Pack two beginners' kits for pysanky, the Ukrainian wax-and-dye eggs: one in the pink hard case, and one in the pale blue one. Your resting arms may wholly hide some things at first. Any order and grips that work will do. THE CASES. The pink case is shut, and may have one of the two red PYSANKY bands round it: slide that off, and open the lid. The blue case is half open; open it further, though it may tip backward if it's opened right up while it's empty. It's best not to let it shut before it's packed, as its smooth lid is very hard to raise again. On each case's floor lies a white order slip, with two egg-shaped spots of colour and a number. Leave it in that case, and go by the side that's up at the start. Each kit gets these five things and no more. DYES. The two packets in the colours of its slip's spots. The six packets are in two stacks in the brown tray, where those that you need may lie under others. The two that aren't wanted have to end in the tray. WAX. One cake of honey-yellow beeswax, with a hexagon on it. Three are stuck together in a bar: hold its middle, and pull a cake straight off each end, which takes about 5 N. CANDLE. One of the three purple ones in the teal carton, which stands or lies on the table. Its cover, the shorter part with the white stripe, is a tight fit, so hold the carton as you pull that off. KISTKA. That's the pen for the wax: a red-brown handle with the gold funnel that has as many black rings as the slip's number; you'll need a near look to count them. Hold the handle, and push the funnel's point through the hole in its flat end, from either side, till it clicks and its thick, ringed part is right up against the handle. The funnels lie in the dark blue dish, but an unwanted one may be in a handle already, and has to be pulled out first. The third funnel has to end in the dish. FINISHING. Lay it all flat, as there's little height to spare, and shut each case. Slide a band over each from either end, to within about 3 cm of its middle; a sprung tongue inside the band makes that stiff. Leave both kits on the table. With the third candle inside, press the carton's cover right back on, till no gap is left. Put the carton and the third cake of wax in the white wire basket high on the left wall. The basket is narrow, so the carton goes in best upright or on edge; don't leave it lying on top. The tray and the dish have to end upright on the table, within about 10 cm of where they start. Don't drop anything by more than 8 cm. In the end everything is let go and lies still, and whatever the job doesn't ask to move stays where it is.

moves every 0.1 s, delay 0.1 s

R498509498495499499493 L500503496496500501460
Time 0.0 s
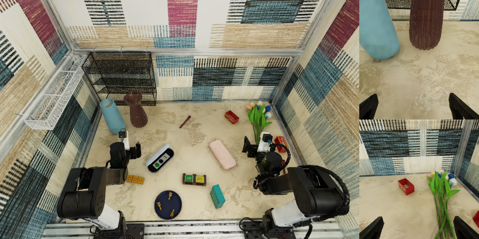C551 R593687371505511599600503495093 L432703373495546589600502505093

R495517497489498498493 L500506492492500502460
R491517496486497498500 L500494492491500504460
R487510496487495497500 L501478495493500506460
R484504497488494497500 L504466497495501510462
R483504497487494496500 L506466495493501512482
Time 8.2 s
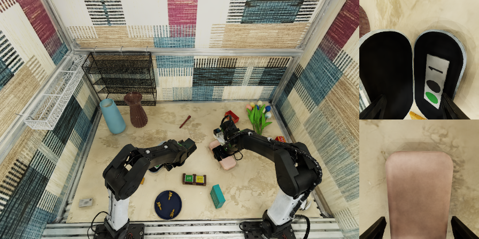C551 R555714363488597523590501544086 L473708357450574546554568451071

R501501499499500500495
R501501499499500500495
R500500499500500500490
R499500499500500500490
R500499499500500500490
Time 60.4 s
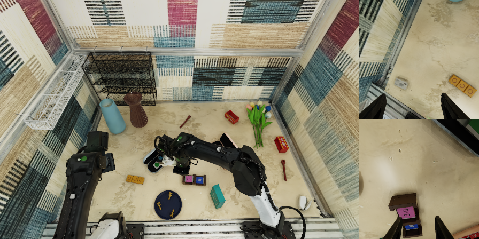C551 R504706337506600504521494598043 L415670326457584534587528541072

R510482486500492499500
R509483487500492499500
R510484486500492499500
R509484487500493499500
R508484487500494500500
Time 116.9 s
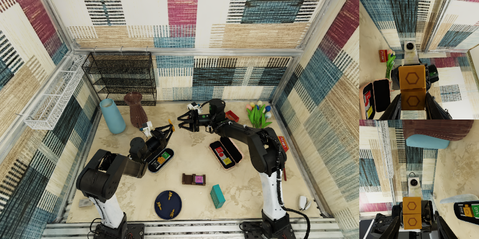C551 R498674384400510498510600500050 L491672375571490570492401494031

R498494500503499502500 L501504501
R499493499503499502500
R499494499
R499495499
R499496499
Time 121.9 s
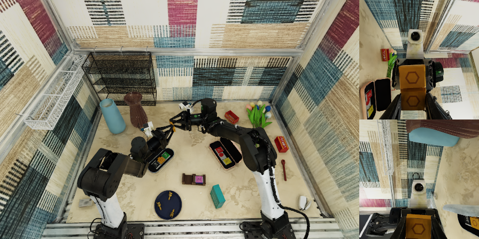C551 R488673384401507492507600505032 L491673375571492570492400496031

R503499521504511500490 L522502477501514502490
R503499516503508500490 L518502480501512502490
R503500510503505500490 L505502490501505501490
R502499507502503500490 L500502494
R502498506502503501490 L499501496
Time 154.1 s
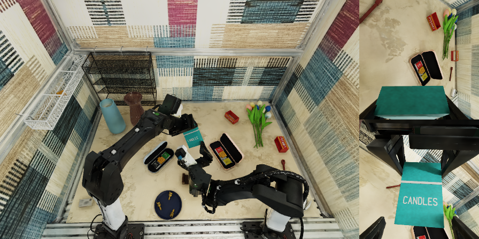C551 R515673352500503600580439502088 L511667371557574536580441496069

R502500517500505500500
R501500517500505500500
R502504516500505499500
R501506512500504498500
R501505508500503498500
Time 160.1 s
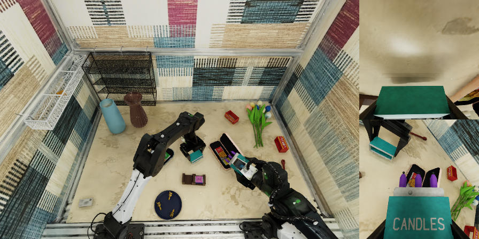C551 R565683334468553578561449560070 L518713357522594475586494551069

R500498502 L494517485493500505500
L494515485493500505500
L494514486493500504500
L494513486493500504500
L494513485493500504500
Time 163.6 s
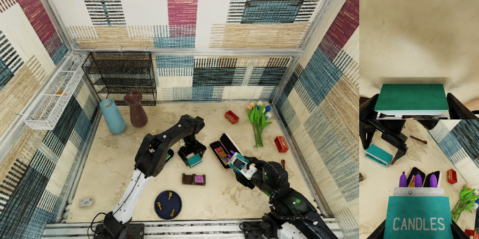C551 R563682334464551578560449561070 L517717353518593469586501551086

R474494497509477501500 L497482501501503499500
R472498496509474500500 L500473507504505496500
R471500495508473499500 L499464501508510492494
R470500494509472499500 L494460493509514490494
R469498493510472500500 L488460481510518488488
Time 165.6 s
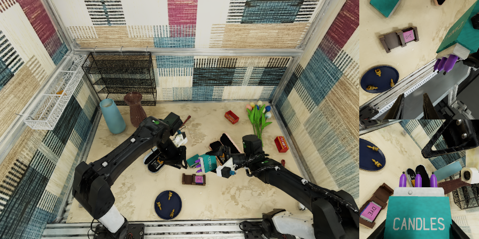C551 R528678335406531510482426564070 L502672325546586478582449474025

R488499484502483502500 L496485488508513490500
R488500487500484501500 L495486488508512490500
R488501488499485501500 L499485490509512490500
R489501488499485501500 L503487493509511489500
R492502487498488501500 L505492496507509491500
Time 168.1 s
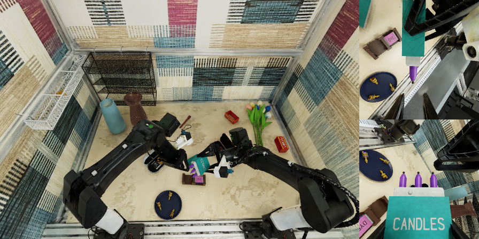C551 R520677332405529486468422554070 L504667321555580478566442452025

L501502501
L504504502499501501500
L508506505498502501500
L511507507498502501500
L513505509499503501500
L514501509
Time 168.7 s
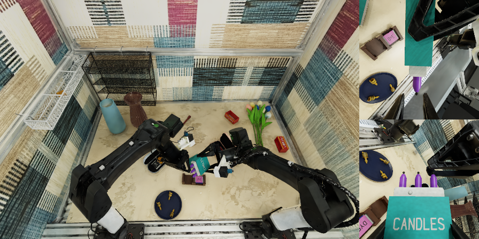C551 R520677332405529486468422554070 L506672321552581474567442453025

L512498508501502499500
L509497506
L505495505
L503494504
L503493503
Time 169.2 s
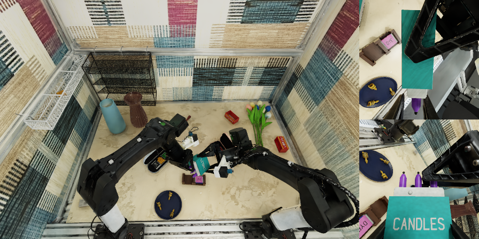C551 R520677332405529486468422554070 L509674323551581472566442452025

L503493503
L502493503502500499495
L502494503501500499495
L500497501500500500490
L499500500500500501490
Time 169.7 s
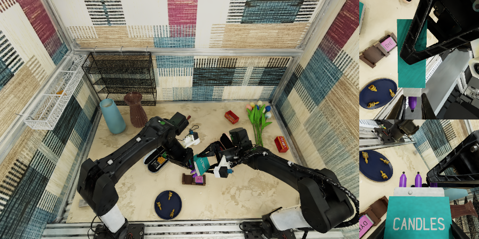C551 R520677332405529486468422554070 L510672324552581473565442451019

L498501499499500501492
L498501498499500501494
L499501499499500501495
L499501499499500501495
L499501499500500501495
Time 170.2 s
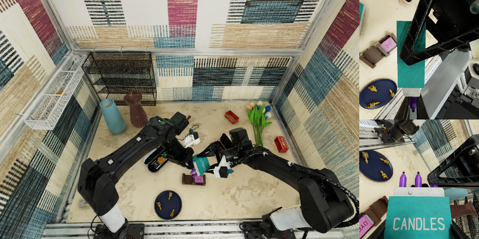C551 R520677331405529486468422554070 L510672324552581473565442451009

L499501499500500500495
L495500495500500500505
L491499491499500501500
L482497481
L474494474
R501498501 L466492466
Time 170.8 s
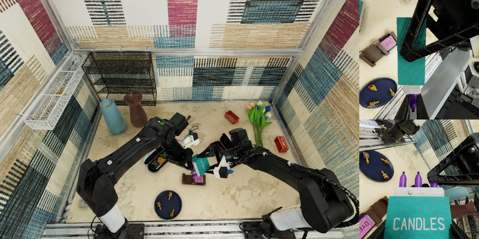C551 R520678331405529486468423555070 L509672322552581473565442451009

R501498502 L463491463
R501498502 L466491465
R500498502 L468492469
R500498501 L475494477
L481497483501500500500
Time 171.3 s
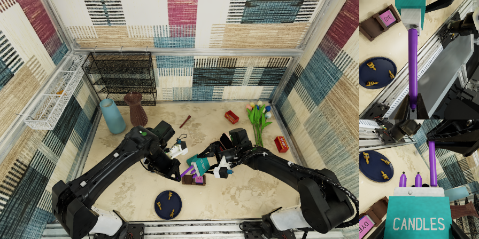C551 R520677331405529486468422554070 L496668310551581473565443451009

L487502494503500501500
L489506503505501502500
L488513514509500506500
L484520523513500509500
L482528531516500512500
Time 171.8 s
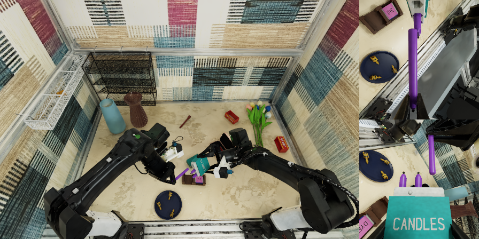C551 R520677331405529486468422554070 L492668309549583475566446448009

L480533538518500514500
L484528533516500512500
L483528535517500512500
L482528538518500513500
L483525535516499512500
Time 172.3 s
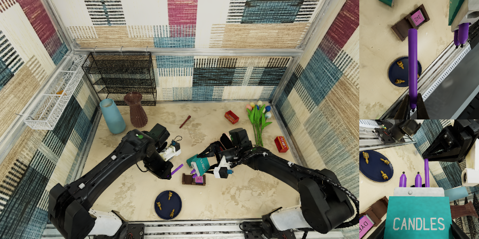C551 R520677331405529486468422554070 L487678318537592488571464439009

L482528537517499513500
L481529539519499513500
L483525536517499511500
L482526538518499512500
L481526541519499513500
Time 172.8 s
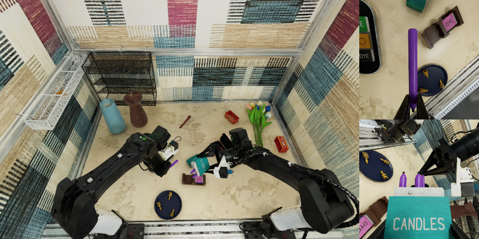C551 R520677331405529486468422554070 L482688328523597502574484434009

L483522535516499512500
L483523536516499512500
L483524537517499512500
L482528535517498511500
L484528533515498510500
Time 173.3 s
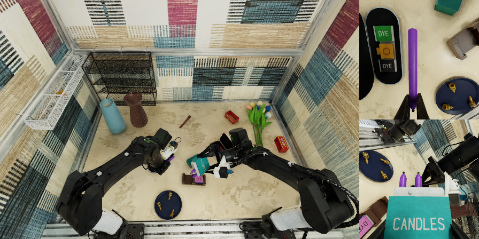C551 R520677331405529486468422554070 L477698337510598516573503432009

L489517527513498506500
L491514524511498504500
L492514520509498503500
L492517516507498503500
L493513513505498503500
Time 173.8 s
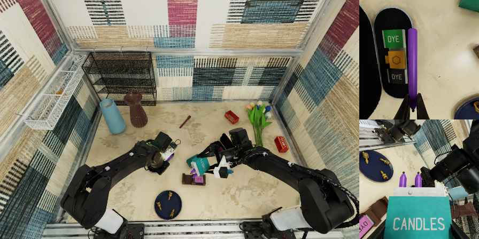C551 R520677331405529486468422554070 L475706342504597523572513432009

L493510511505498502500
L493509510505497501500
L492510509504497501500
L492511507503497502500
L493509507503498502500
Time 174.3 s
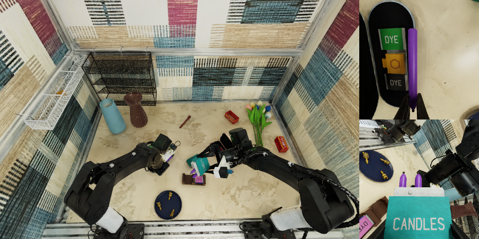C551 R520677331405529486468422554070 L474710343504597524572514432009

L493509506503498502500
L492509506503498502500
L492507506503497502500
L493505506503497502500
L493504506503497502500
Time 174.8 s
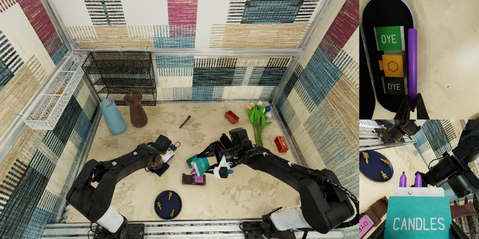C551 R520677331405529486468422554070 L474712344503597523572514432009

L493504505503497502500
L493504505503497502500
L493504504503497502500
L493503503502497502500
L495502502
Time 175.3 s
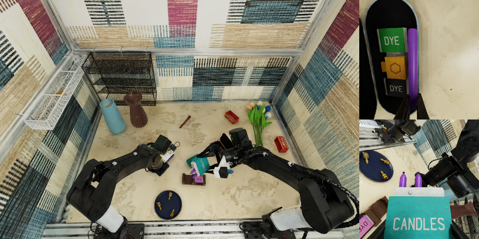C551 R520677331405529486468422554070 L473713344502597525572516433009

L498500502
L500499502
hold
hold
hold
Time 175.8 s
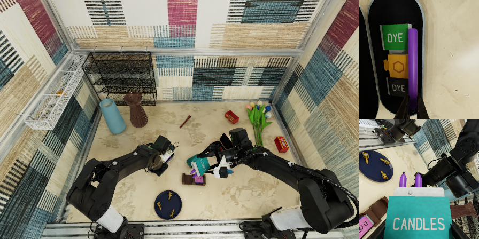C551 R520677331405529486468422554070 L472714345501597526573517434009

hold
L500499500500500499514
L501499500500500499509
L500499498499500500505
L500499497
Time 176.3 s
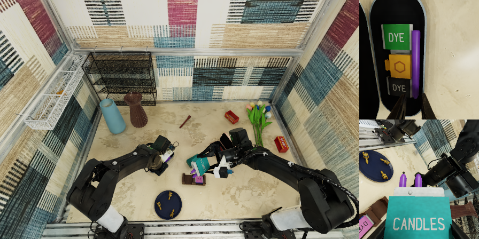C551 R520677331405529486468422554070 L472714345501597526573517434019

R496497505501500502500 L499496493498500501500
R492494510502500504500 L498493490496500502500
R485492516503500506500 L500483486496500501500
R479493521503499507500 L504471484496501499500
R475496520502497506500 L510458485497500494506
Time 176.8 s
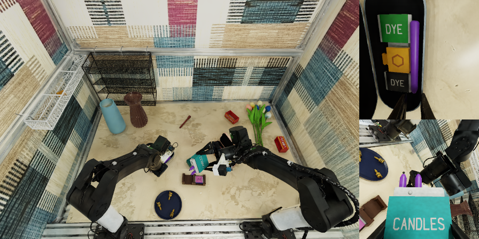C551 R518675334404527488471420552070 L470713343499597523574516435019

R474496518502497506500 L516451485497500490506
R480496513502497505500 L514461485496500491500
R484498510501498505500 L516464481493499488500
R485500509501498504500 L517464477491499485500
R488502506500497503500 L516468480493499486500
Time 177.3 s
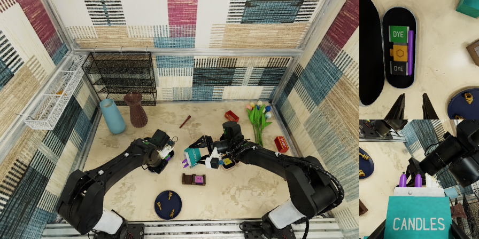C551 R511673341403522488475417550070 L474699340508598521577507436024

R489502504500497503500 L517463480493498483500
R492503503500498502500 L519460479492497481500
R493504501 L516467483493498485500
R494504500 L517463483493497483500
R495505500 L517461480492497481500
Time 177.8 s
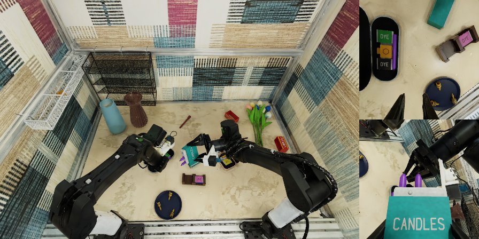C551 R509673343403520487476417550070 L480688335525596515579489439024

R496505500 L514467483494498484500
R496505500 L516461483494498482500
R496506500 L517459481493498481500
R496505499 L515465485494498484500
R498503499 L515464486496498484500
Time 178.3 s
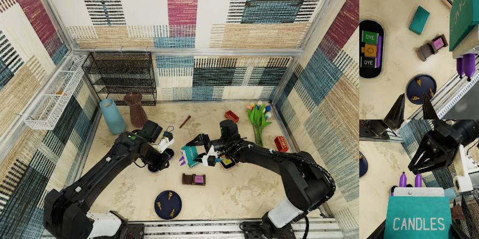C551 R508674343403520486476417550070 L484677331541591510578470445024

L514466488497498484500
L513467490498498485500
L515471493499499486500
L517476495499500488500
L517480497499501490500
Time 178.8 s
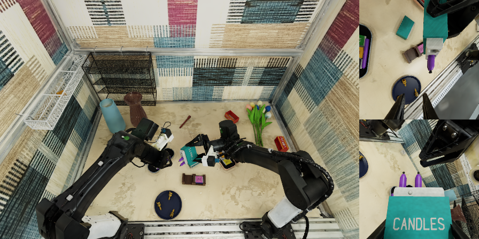C551 R508674343403519486476416549070 L488670328553584509576458450024

L517485500501501492500
L516489501502502493500
L516493502501503495500
L515496502501503496500
L513497501500503496500
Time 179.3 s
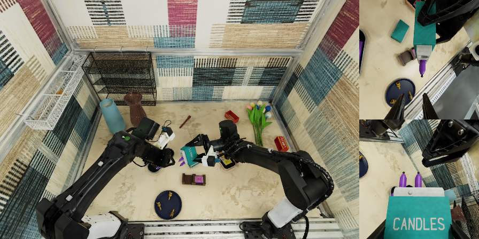C551 R508674343403519486476416549070 L491668329557582509575454452024

L512496500501503496500
L511497500501503496500
L510497499500503497500
L509498498500503497500
L508498497500503498500
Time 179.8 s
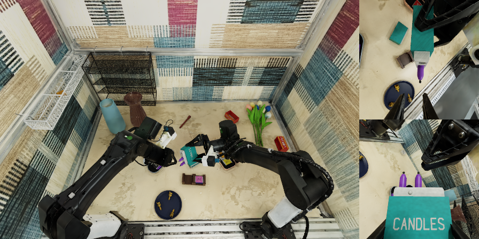C551 R508674343403519486476416550070 L492668330557581509574453452024

L508497497500503497500
L507497497500503497500
L507497497500503497500
L506498497500503498500
L504499498
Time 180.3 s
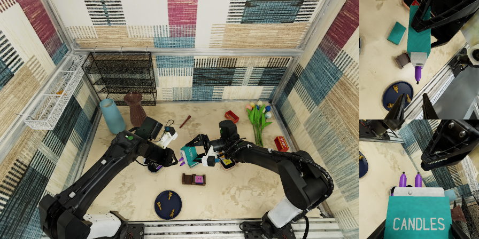C551 R508674343403519486476416550070 L494668329558581508573452452024

L502499499
hold
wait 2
L502501503
L504502504500501501500
L508505507498502502500
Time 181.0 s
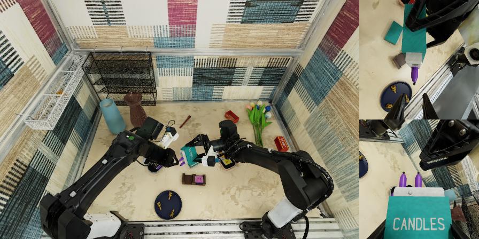C551 R508674343403519486476416550070 L495668329559580507572451451024

L511505508498503502500
L512504509498503502500
L511504508499503501500
L509502506499502501500
L507500505
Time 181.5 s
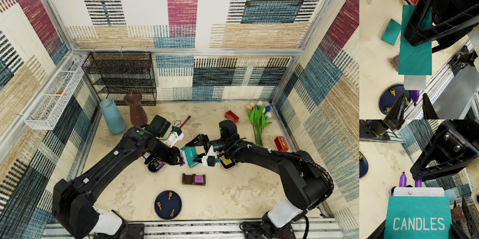C551 R508674343403519486476417550070 L499673331557582501572451452024

L504497504
L502496503
L501495502
L501495502
L501495502501501500495
L501495502502501500495
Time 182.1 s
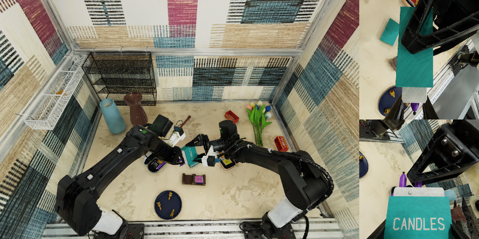C551 R508674343403519486476417550070 L500673332556583500572451452023

L501496501501501500490
L499500499500501500490
L499501499500500501492
L499501499500500501494
L499501499500500501495
